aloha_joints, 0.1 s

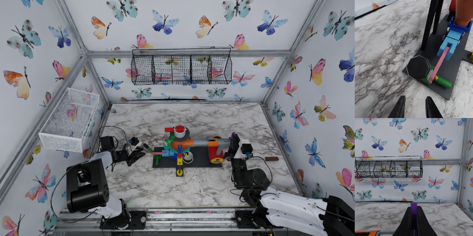R joints 50 56 13 66 47 -16, 264 -183 286, 97 0 25, 1 -100 -1, 9. L joints 16 88 38 -16 57 62, 304 249 83, 44 -75 -50, -86 -51 1, 29. Camera -114 60 881, 63 0 -77, -1 -100 0
[0.287, 1.537, 0.657, -0.278, 0.999, 1.079, 0.31, 0.874, 0.982, 0.221, 1.154, 0.819, -0.288, 0.10]

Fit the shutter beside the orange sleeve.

[0.287, 1.537, 0.657, -0.278, 0.999, 1.079, 0.31, 0.878, 1.010, 0.204, 1.203, 0.828, -0.288, 0.00]
